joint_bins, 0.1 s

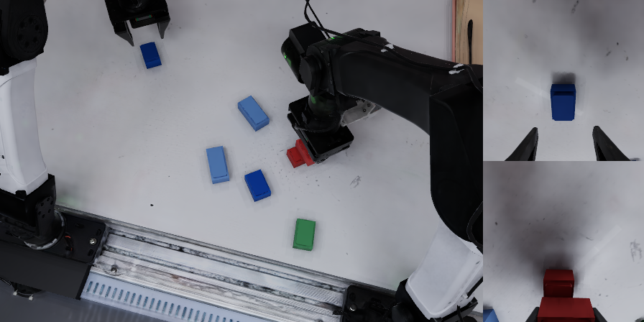R joints 38 106 70 -54 2 88, 254 -105 46, -1 -1 -100, -78 -63 1, 47. L joints -6 122 98 -66 0 -40, 402 257 69, -1 0 -100, 55 -84 -1, 53. Camera -97 -71 720, 40 11 -91, 25 -97 -1

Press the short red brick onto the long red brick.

128 128 128 128 128 128 93 128 128 128 128 128 128 148
